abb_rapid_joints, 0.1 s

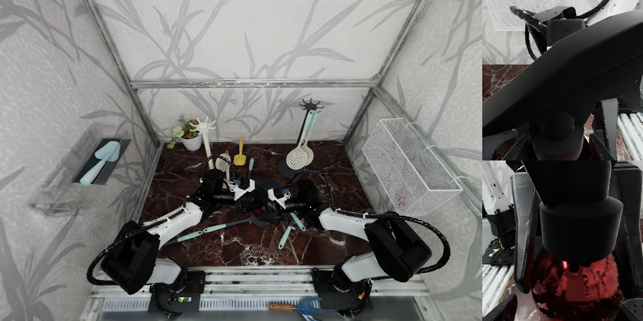R joints 31 85 32 34 -61 -14, 217 -5 173, -4 99 -15, 100 4 -4, 77. L joints -31 79 41 19 58 16, 229 -2 220, -2 -98 -17, -100 2 1, 49. Camera -122 60 869, 64 0 -77, 0 -100 -1
T_ROB_R: MoveAbsJ [30.8,84.6,32.0,34.3,-60.7,-13.6], vmax, fine, tool0;
T_ROB_R: g_MoveTo 77.0;
T_ROB_L: MoveAbsJ [-30.7,79.2,41.3,18.7,58.5,15.9], vmax, fine, tool0;
T_ROB_L: g_MoveTo 49.0;

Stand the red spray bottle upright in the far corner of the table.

T_ROB_R: MoveAbsJ [30.7,85.0,31.9,37.9,-58.3,-12.1], vmax, fine, tool0;
T_ROB_R: g_MoveTo 77.9;
T_ROB_L: g_MoveTo 7.6;
